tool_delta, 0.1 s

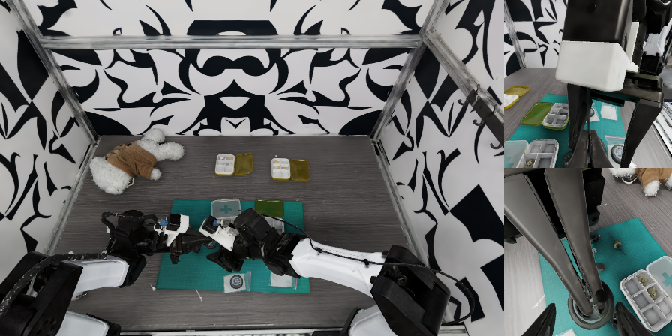R -85 760 327, -74 62 26, 34 1 94, 54. L -106 725 336, 99 7 10, 10 0 -99, 1. Camera 892, 1 79 62, 100 -2 0

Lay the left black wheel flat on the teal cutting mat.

R518503496497505501500 L500500500500500500499
